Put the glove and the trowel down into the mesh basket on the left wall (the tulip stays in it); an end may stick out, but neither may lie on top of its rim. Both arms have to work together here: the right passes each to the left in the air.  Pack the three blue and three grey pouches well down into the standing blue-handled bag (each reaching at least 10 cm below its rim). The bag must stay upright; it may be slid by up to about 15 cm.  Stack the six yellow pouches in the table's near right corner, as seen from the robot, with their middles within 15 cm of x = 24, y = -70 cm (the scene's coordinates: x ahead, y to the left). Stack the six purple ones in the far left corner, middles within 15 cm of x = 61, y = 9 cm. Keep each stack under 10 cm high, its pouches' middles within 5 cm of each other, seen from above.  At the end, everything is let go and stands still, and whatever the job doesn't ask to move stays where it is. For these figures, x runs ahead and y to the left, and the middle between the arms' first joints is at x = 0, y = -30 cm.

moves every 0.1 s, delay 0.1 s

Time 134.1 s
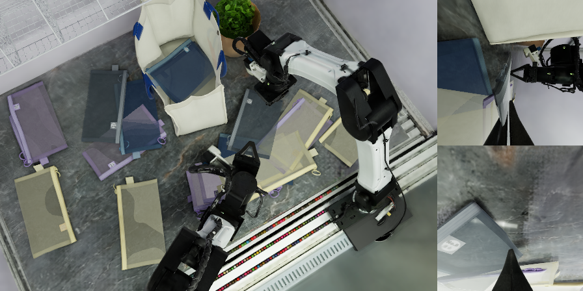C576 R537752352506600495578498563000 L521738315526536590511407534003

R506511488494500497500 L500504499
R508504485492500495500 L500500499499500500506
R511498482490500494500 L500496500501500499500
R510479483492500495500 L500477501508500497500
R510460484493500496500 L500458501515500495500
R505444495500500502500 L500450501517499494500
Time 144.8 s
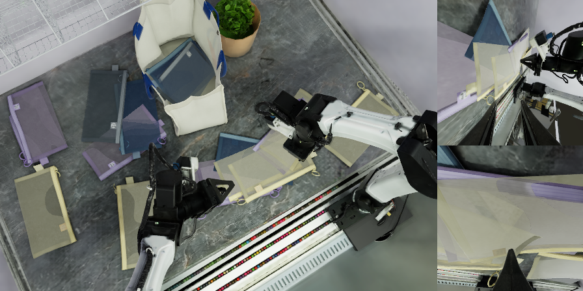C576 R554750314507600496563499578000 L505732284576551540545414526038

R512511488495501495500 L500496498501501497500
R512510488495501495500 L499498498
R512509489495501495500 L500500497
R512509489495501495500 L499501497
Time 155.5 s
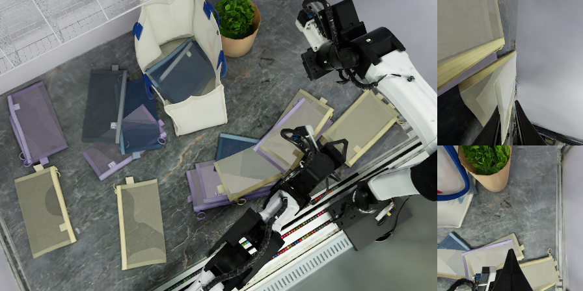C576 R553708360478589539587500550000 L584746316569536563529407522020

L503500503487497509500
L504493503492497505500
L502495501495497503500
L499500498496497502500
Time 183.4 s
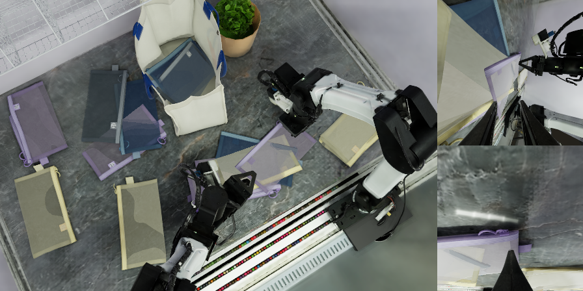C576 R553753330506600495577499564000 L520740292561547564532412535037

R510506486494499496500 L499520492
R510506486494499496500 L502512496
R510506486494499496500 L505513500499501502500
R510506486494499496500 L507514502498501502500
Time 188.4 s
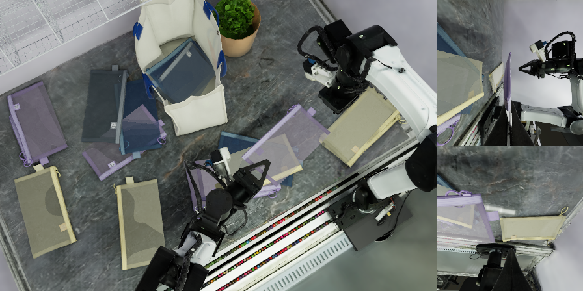C576 R572720333509599490576500565000 L529724298570516570510401512003

hold
L481497488497503498500
L462493477495506497500
L444490469494505495500
L443486466495505495500
L448493461495505495500
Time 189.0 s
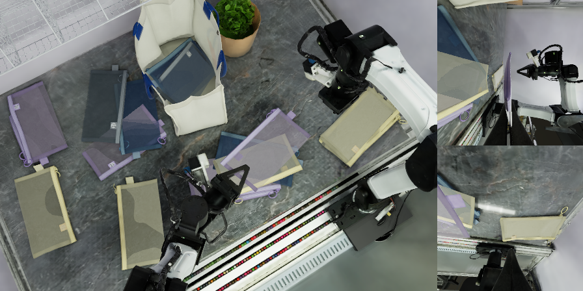C576 R572719333509599490576500565000 L513721294568516571507401516003

L450500458494505496500
L451507457493504496500
L451509457494503496500
L451509457496501496500
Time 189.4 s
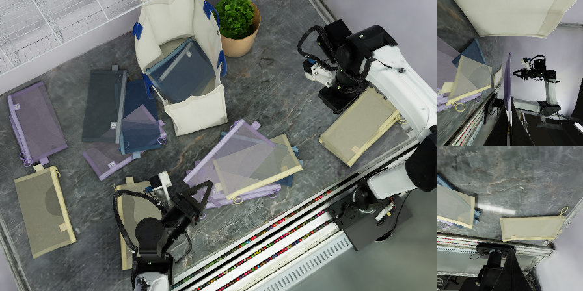C576 R572719333509599490576500565000 L491718283564514575501402518003

L452510458497499496500
L450507463499495497500
L447506468501491498500
L441503479501485500500
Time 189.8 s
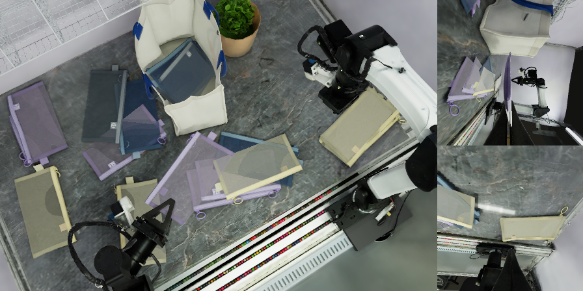C576 R572719333509599490576500565000 L469719273552513585495402518003

L436501487501481501500
L432498500500479503500
L426494512500477505500
L424491526500477507500
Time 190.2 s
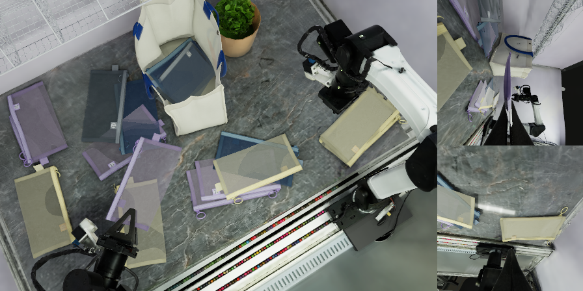C576 R571719333509599490576500565000 L446720269527513595490402516003

L422490533501475509500
L426492540501475508500
L429492544502476507500
L434493548502477506500
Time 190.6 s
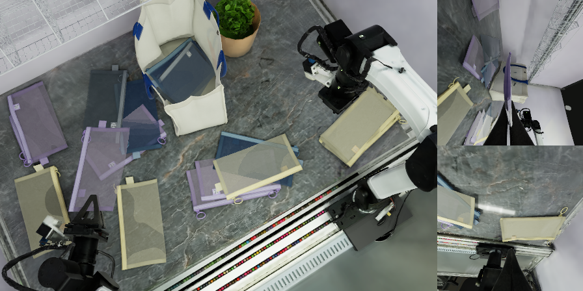C576 R571719333509599490576500565000 L422720278502516599492402516003

L435494550503478506500
L437497551504478506500
L438500551504478505500
L439505549504478505500
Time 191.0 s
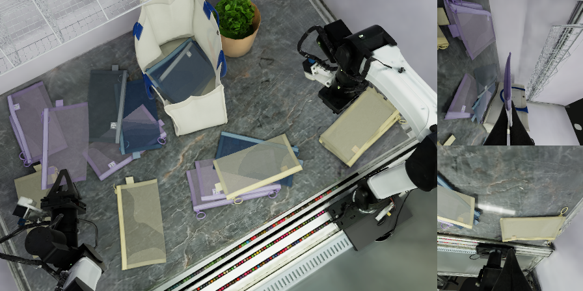C576 R571720333509599490576500565000 L403720294482515597494401514003

L438507546504478505500
L438513542503479505500
L439520539501480504500
L455528531496486501500
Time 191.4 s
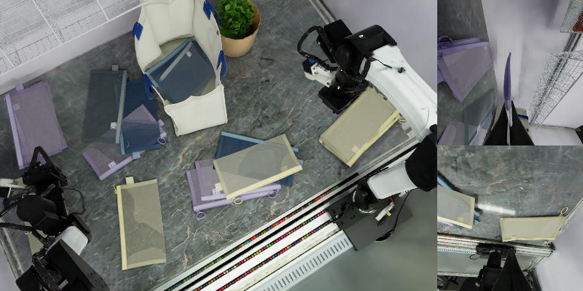C576 R571720333509599490576500565000 L384724308462511592497401511003

L471535525491492498500
L487536517489497496500
L496536515489500496500
L501536511492501497500
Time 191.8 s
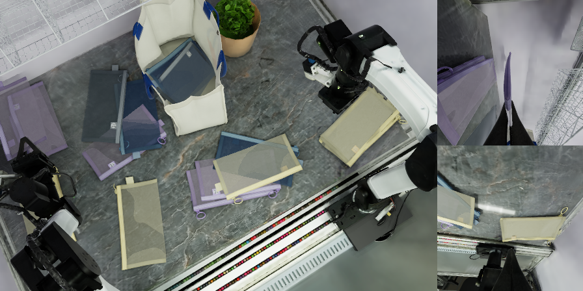C576 R571720333509599490576500565000 L373730315453514587495401514003

L503534509495502499500
L504529507496502500517
L504521507497502501518
L503509508498502502512
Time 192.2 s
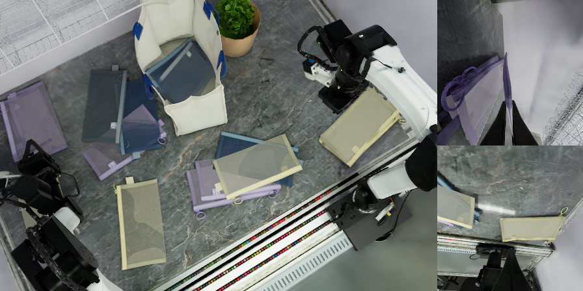C576 R571720333509599490576500565000 L373739315453521586491402519014

L503504508499502503500
L505519504490502496500
L508533501481501489500
L509535499476501485500
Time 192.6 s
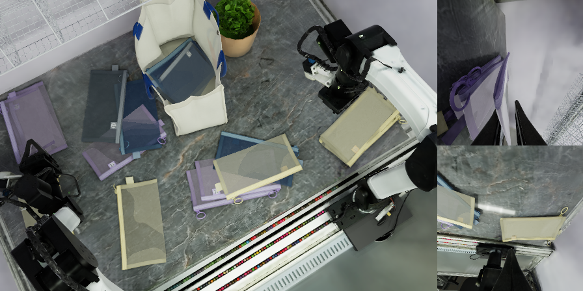C576 R571720333509599490576500565000 L373741315454525585489403522020

L510526499476501486500
L506503504483502491500
L502490509488502495500
L502492508491502497500
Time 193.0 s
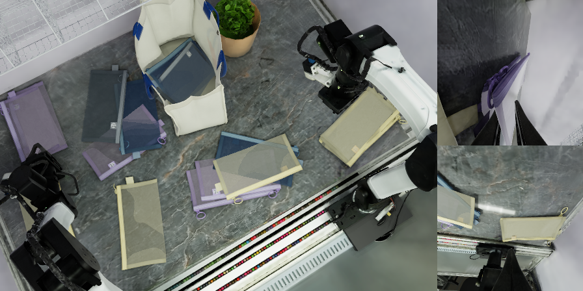C576 R571720333509599490576500565000 L374747314458545579476411539020

L504496506494502498500
L506498504495502499500
L506498504497502500500
L505494505498502501500
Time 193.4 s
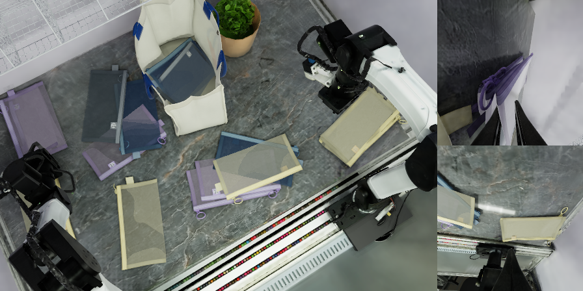C576 R571720333509599490576500565000 L373747315460551576473414543020

L504493506499502502500
L503491506499502502500
L501491505
L499494502
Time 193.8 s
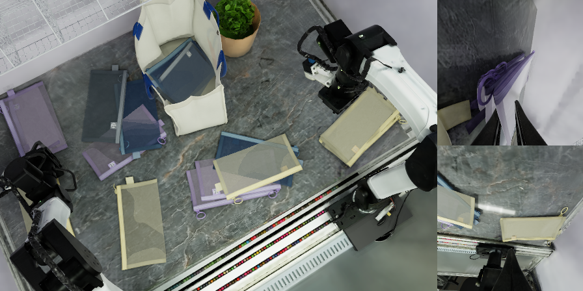C576 R571720333509599490576500565000 L375747316461552576474414545020

L499498500
L500502499
L500503499
L500502500
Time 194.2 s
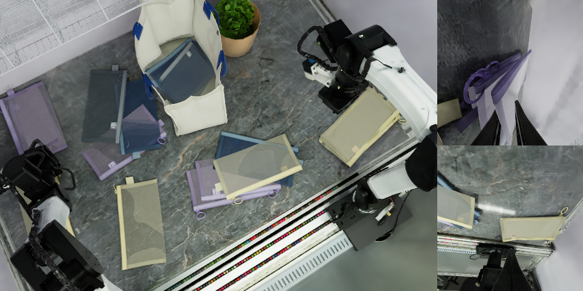C576 R571720333509599490576500565000 L375745316460551576476414545020

L500502500
L500502500
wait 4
L507501487
L515501474500501500500
L521489468499503499500
L521472471500504499500
L528461482502512501505
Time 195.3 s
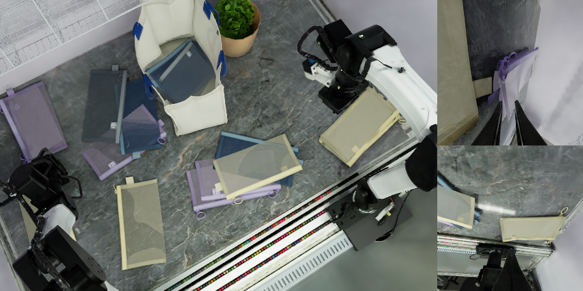C576 R571720333509599490576500565000 L380746310462554575474416548020

L543465486503521502505
L563486486500529500505
L576504485498534498500
L582511484497535497500
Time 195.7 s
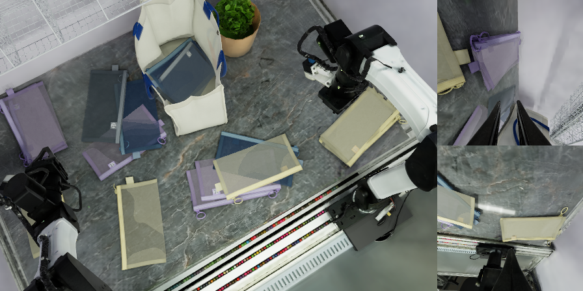C576 R571720333509599490576500565000 L391732306473549583486413547026

L584509484498536497500
R482514492502497501500 L586506485499537497505
R464529484504494502500 L585504484500537497505
R452541471504490502500 L584504482499536497505
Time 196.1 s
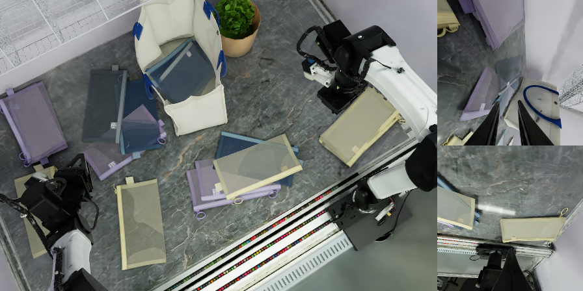C576 R569721332509599491575500566000 L414733302502551586501414551030

R450543466504489503500 L584505480499536496500
R452541467505489505500 L584505478499535496500
R452540466504489505500 L583506476499535496500
R460539470503490504500 L583506475499535496500
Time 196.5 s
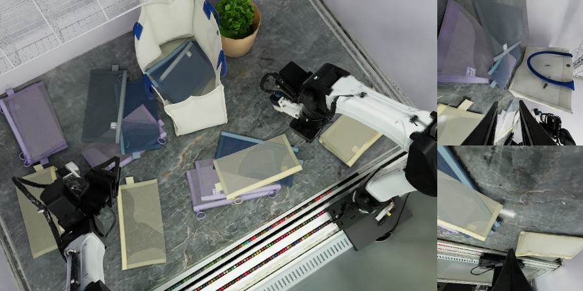C576 R555735319510599493562499578000 L437732299530551581518414547033

R467540473502491503500 L581505475499535496500
R483535484501495501500 L580504475499534496505
R493530492 L579504474499534495505
R498523498 L577502474499533495500
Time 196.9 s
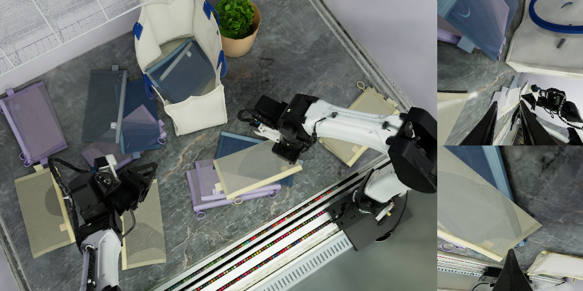C576 R546746310510599494553500585000 L461732295555551566533414539037

R501519498501500500500 L575501475499533495500
R504516497500500499500 L572498480499532496500
R507516495499500498500 L569496485500530496500
R507512495 L546500488498520496500
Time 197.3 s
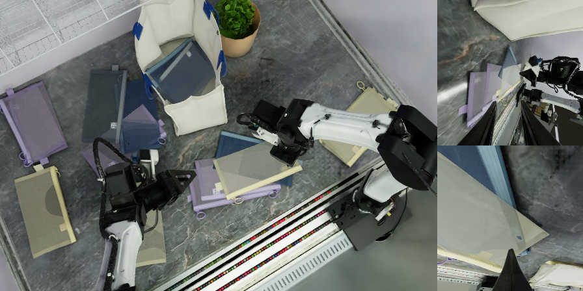C576 R546751310510599494553500585000 L484731291574550544544414524038

R507509495 L524505488496511495500
R507509495 L507507490495504495500
R507509495 L503506492495502496500
R507509495 L503506493495502496500
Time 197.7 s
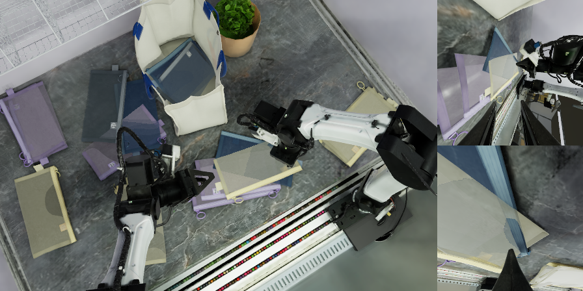C576 R546752310510599495553500585000 L493730289579550535547413517038

R506508494 L502506493496502496500
R507508495 L502505494496502496500
R507508495 L501502496498501497500
R507508495 L500501497
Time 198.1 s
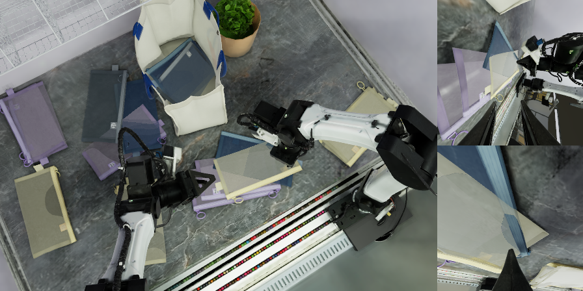C576 R546752310510599495553500585000 L494732288581549532545413519038

R507508495
R507508495
R507508495
R507508495
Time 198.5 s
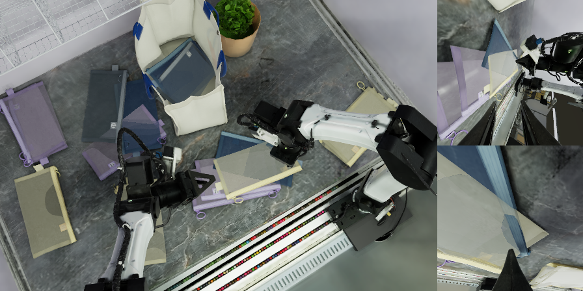C576 R546752310510599495553500585000 L494732288582548532544412519038

R507508495
R507508495
R507508495
R507508495
R507508495
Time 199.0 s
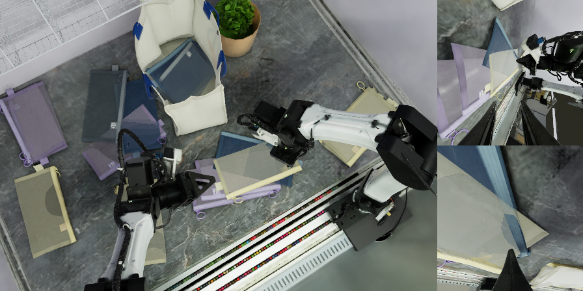C576 R546752310510599495553500585000 L494732287582548532544412520038

R507508495
R507508495 L504506509502500501500
R507508495 L508512517504499501500
R507508495 L514521517503500501500
R507508495 L517525515501501501500
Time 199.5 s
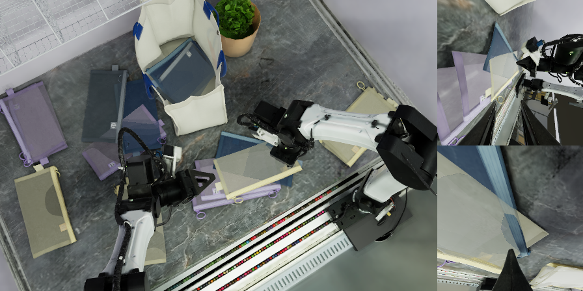C576 R546752310510599495553500585000 L494734290582547533544412518038

R507508495 L514525509
R507508495 L508524506
R507508495 L503525502499499501500
R507508495 L503527499497499501500
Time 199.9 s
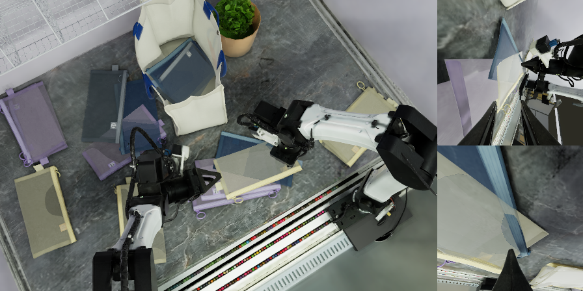C576 R546752310510599495553500585000 L497742291583547532544412517038

R507508495 L503520500497500501500
R507508495 L503511501
R507508495 L506506504498498502500
R507508495 L510506507498497502500
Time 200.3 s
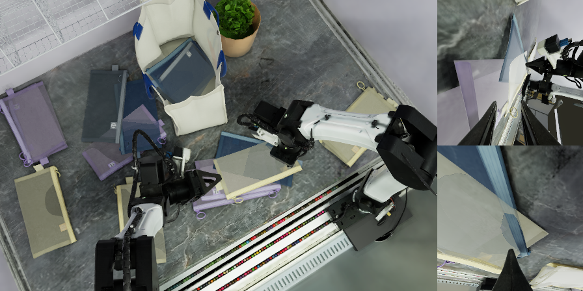C576 R546752310510599495553500585000 L498746291583546531543411517038

R507508495 L514506508498498502500
R507508495 L516507507497498502500
R507508495 L516508506496498502500
R507508495 L515508505495498502500
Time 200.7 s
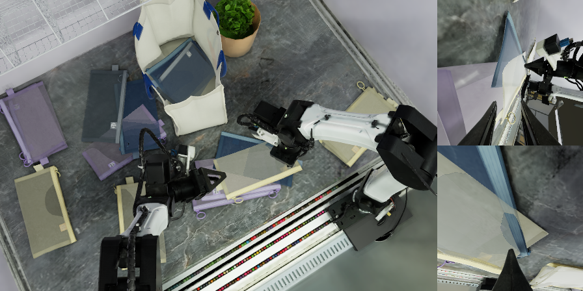C576 R546752310510599495553500585000 L501746293583546532543411517038

R507508495 L516496508497498500500
R507508495 L518484512500498499500
R507508495 L516476515507499492495
R507508495 L515467517515501484495
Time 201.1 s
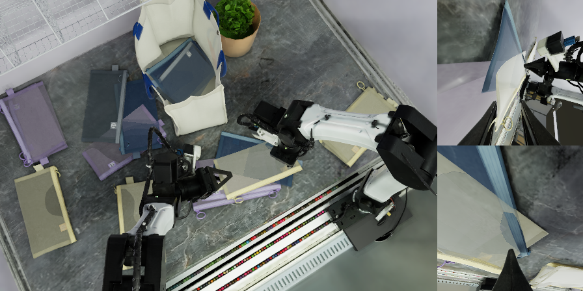C576 R546752310510599495553499585000 L505746293583546531542411520037

R506508495 L512478511513501482492
R506509495 L510492502507502482492
R506509495 L508494500504502487492
R506509495 L507490501504502491492
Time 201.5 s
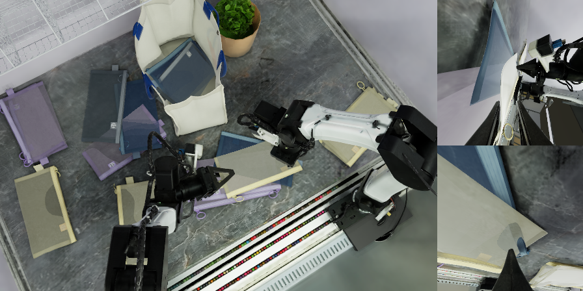C576 R546752310510599495553499585000 L507745294588534534530406515027

R506509495 L505487504504502495492
R506509495 L504489504503502496492
R506509494 L504490503503502497492
R506509494 L504490504503502497493
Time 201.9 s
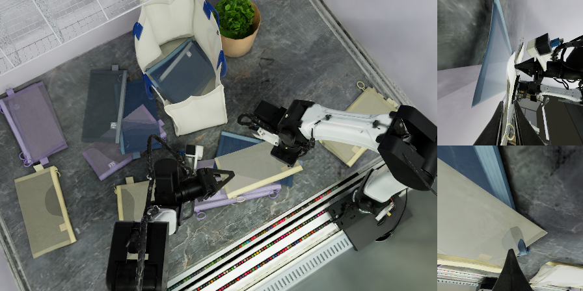C576 R546752310510599495553499585000 L508744294589530534526405515015

R506509494 L504492504503501498494
R506510494498500498500 L503494504503501499495
R506510494498500498500 L501496504502500499495
R506510494498500498500 L500497503502500500495
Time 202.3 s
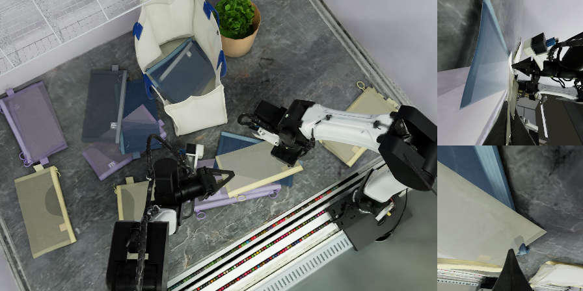C576 R546751311510599495553499585000 L508743294590527534524404513004

R506510494498500498500 L500499503
R506510494498500498500 L500501502
R506510494498500498500 L500501502
R506510494498500498500 L500501502
R510504491496500495500 L500499502499499500506
R515498488494500492500 L500496502
R514477488495500492500 L500479502500499496500
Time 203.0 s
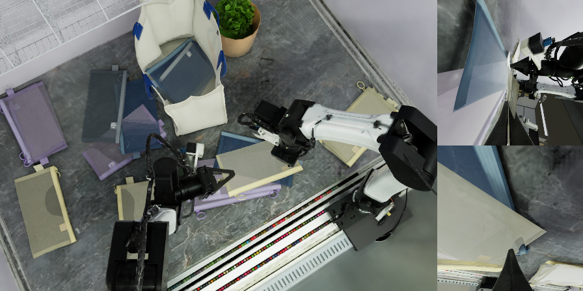C576 R547751311510599495553499585000 L508742295591526534523403512002

R514457489495499492500 L500463501500499492500
R507444505500502499500 L500453500503499491500
R498438522507504507500 L499448498505500492500
R500443544514509514500 L500462495504501494500
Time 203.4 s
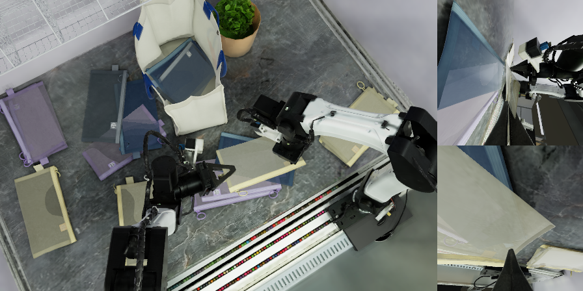C576 R547741311513599493554499584000 L509733297591520536518402510003

R504450560518513517500 L500478492501501496500
R508454568519516518500 L499493492498501497500
R505454572521516519500 L499499492497500498500
R503451574523516520500 L499500492497500499500
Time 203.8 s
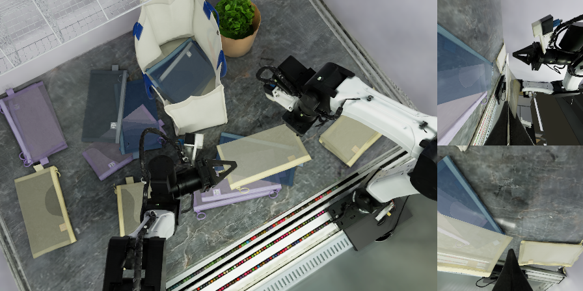C576 R549727328496600506569498572000 L509726297592515536514401505003

R502448575525516521500 L498501492497500499500
R506449571523516519500 L498501493497500500500
R508449568522515518500 L499499496
R504460546517510513500 L498498498
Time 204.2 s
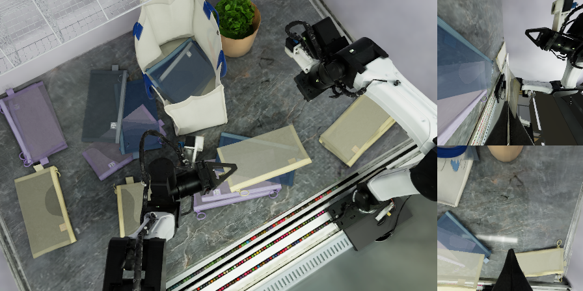C576 R553716350484595526583499556000 L509726296593515535513401507003

R498474527512504508500
R494485511507500505500 L499503499
R493487507505499504500 L499504500
R494487507505500503500 L500502500
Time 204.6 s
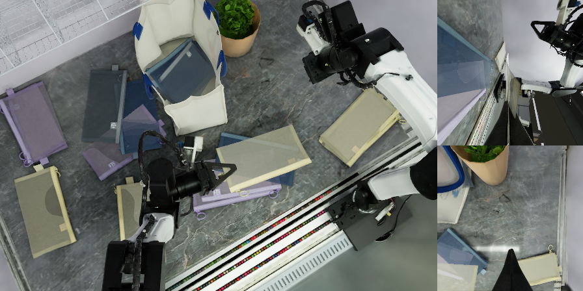C576 R555711358480592535587500550000 L509725295592515535513401508003

R494487507505500503500
R495488506505500503500
R496492504504500502500
R498494502
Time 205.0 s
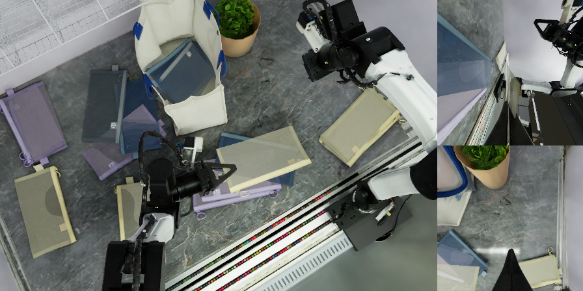C576 R554709360478590537587500550000 L509726295592515535513401509003

R499495500
R500496500
R500496500
R501497500
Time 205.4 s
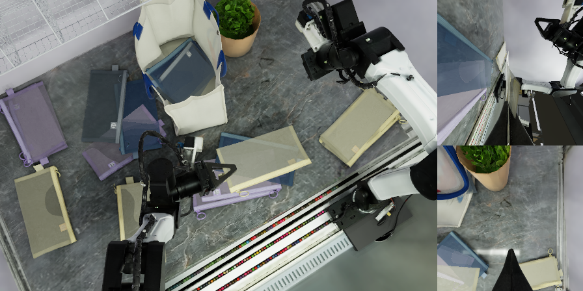C576 R553709360478590538587500550000 L509726295592515535513401508003

hold
hold
hold
hold
